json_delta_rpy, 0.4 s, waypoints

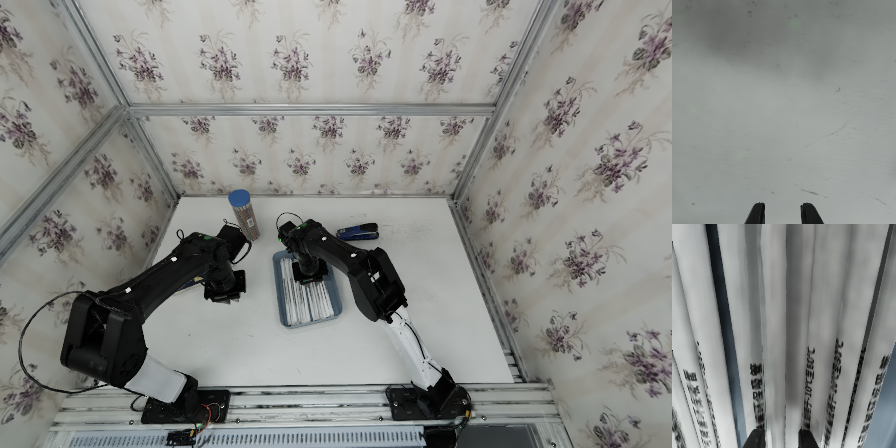R 330 5 26, -4 -3 -100, 22 -97 2, 15. L 247 221 92, -1 0 -100, 21 -98 0, 16. Camera -128 -52 861, 64 -2 -76, -2 -100 1

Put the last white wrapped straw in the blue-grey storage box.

{"right": {"position": {"x": 1.5, "y": -45.8, "z": 57.2}, "rotation": {"roll": 0.8, "pitch": -1.3, "yaw": 0.1}}, "left": {"position": {"x": 0.0, "y": -0.1, "z": 0.0}, "rotation": {"roll": 0.1, "pitch": 0.0, "yaw": 0.0}}}
